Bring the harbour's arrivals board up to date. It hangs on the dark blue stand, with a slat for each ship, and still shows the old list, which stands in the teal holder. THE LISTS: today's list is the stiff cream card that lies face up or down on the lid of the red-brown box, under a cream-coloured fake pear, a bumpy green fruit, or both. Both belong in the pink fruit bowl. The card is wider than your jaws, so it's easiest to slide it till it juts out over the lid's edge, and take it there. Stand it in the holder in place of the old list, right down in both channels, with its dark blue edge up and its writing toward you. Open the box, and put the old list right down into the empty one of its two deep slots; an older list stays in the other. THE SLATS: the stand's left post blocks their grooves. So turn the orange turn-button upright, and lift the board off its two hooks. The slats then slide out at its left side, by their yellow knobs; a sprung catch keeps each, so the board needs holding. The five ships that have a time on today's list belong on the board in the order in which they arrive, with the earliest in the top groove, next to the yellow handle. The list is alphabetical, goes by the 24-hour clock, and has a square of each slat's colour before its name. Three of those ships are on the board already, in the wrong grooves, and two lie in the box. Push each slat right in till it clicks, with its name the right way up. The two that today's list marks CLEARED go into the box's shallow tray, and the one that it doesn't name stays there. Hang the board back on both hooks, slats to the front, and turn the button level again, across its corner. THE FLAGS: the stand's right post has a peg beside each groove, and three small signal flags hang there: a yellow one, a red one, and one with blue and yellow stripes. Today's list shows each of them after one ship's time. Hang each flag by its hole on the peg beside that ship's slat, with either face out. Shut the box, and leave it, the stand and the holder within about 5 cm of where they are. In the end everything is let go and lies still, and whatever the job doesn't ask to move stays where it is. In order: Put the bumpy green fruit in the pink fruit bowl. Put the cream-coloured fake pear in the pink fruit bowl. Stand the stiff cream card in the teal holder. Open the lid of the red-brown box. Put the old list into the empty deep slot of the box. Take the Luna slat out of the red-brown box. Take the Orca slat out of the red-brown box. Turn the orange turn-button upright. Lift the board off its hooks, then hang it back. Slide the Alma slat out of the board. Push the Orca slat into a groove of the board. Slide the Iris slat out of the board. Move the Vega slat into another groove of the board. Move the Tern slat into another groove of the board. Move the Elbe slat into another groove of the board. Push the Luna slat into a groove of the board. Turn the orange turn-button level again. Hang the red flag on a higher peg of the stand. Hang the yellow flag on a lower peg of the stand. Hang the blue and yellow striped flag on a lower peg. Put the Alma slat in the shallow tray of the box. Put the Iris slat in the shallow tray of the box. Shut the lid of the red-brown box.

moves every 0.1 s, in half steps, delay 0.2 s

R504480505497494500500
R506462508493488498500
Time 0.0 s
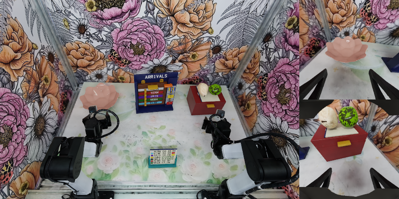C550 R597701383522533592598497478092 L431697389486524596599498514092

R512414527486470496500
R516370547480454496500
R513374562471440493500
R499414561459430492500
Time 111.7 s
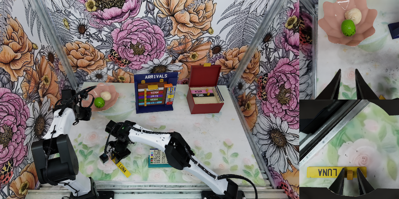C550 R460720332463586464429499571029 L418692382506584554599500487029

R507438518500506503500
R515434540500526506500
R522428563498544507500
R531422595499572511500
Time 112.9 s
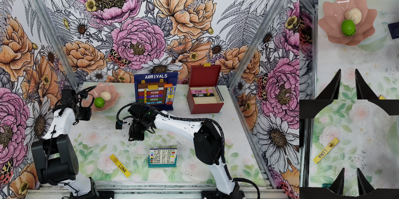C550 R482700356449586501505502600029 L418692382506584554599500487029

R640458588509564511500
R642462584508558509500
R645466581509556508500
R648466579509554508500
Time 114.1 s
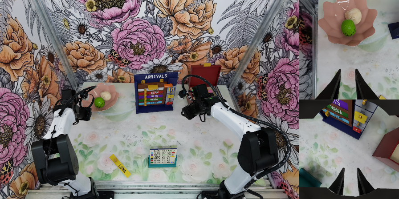C550 R556688386471586543583500556029 L418692382506584554599500487029

R655462578510548499500
R644480601508546501500
R632506619506544500500
R605532639503538500500
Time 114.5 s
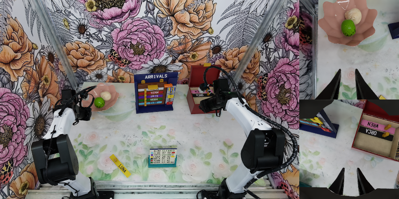C550 R581682394483585550594499533029 L418692382506584554599500487029

R583544650504534502500
R560540645507528502500
R547536633507524502500
R537526597507518502500
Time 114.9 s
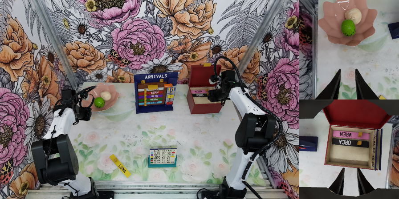C550 R597687414493585552599498515029 L418692382506584554599500487029

R532518572506516500500
R525514539504512502500
R520510527504508502500
R518512519503506500500
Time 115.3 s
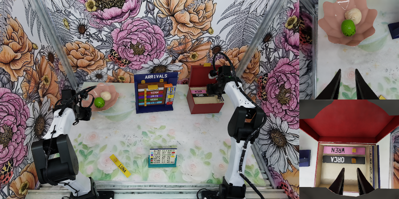C550 R599690428496584554600499509029 L418692382506584554599500487029

R520510520504506499500
R518510521506506500500
R519510523506506500500
R517508523506506500500
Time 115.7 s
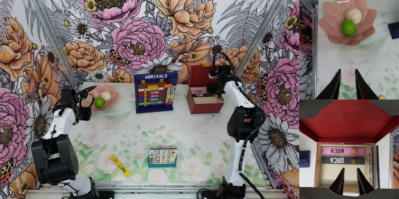C550 R599691428496585553600499508029 L418692382506584554599500487029

R513504518506504500500
R506498510
R501492507
R500494503
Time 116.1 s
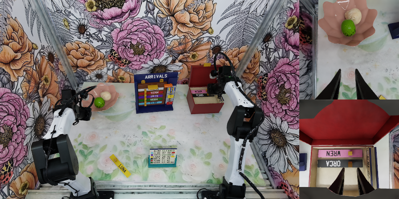C550 R601693430498584554600499506029 L418692382506584554599500487029

hold
hold
hold
hold
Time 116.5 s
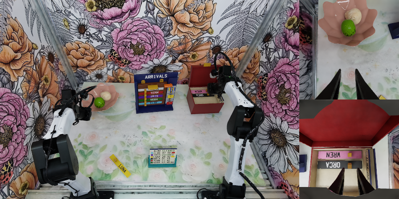C550 R602692431498583555600499505029 L418692382506584554599500487029

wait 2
R496506501
R494516502
R491530505
R491544505500498500500
R494550502
R494546502
R494536508
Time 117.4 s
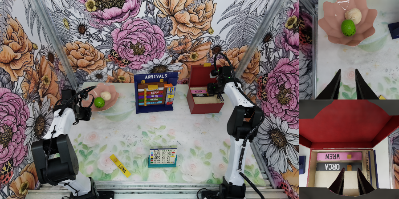C550 R602694432498582557600499505029 L418692382506584554599500487029

R494538508
R493540504493498501500
R493534501493498501500
R494524500
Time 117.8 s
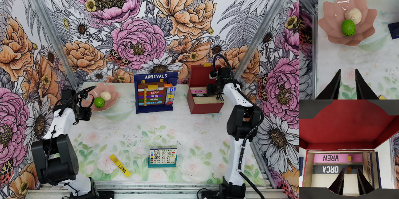C550 R602696433498582557600499505029 L418692382506584554599500487029

R494514500
R494510500
R493510498
R495510497
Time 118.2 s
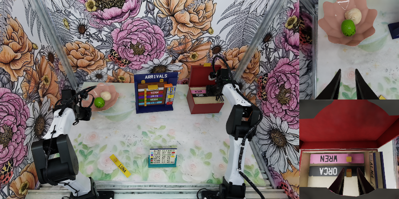C550 R602699434498583556600499505029 L418692382506584554599500487029

R495508497
R495506497
R496504498
hold
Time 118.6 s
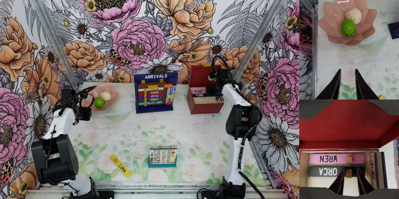C550 R602700434498583555600499505029 L418692382506584554599500487029

hold
hold
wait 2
R500500500502500499470
R500500500502500499470
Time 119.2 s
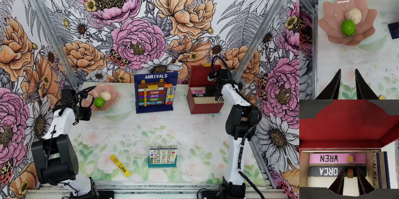C550 R601700433497584555600499506030 L418692382506584554599500487029

R500500500500500500489
R500500500501500502490
R500500500501500502490
hold
R500490500
R502480499
R502466499
R502454499
R506436498
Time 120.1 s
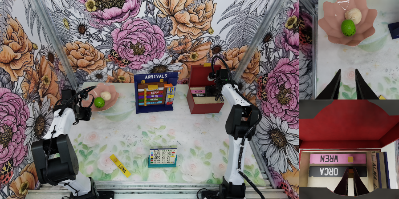C550 R601700433497584555600499506011 L418692382506584554599500487029

R509430492
R507438465
R505446441
R495460389494496500490
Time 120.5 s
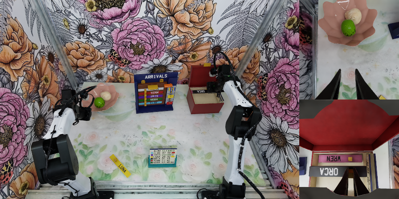C550 R601691434498582557600499506011 L418692382506584554599500487029

R489446357
R469430346510488499490
R453422361518482500490
R420440387520470502490
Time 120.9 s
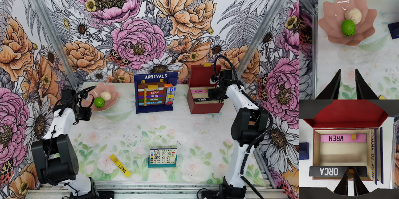C550 R599692415497588548600500507011 L418692382506584554599500487029

R383466405515460503490
R351486430511450504490
R340496444508446504490
R339496453510444505490
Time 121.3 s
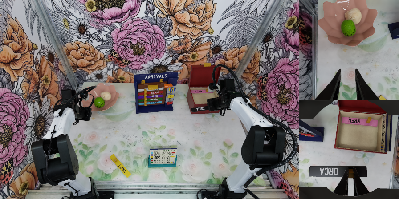C550 R587686394490586551598499521011 L418692382506584554599500487029

R341494452510446505490
R342492450510446505490
R341490452508446506490
R341492452509446508490
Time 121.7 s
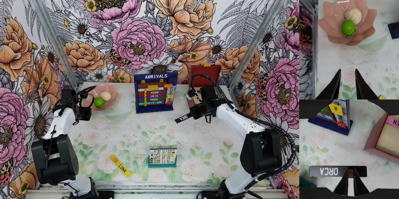C550 R564690387476586546589500546012 L418692382506584554599500487029

R342498450506446508490
R341508452505448506490
R339512453501448504490
R336502458505446506490
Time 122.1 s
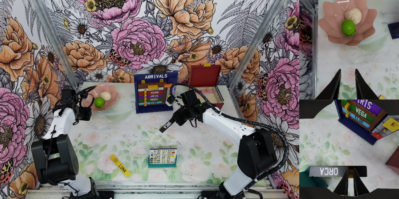C550 R538690378462584539572500570012 L418692382506584554599500487029

R334492462506446508490
R336492458505444509490
R338498451504444507490
R354510433502432506490
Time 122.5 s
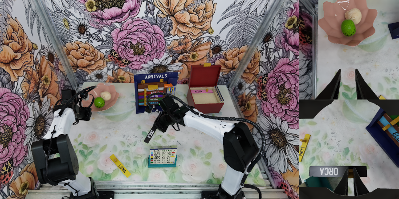C550 R509695369452584525546500589012 L418692382506584554599500487029

R369520414500420503490
R408530397499406498490
R435536387499398498490
R466540377497392497490
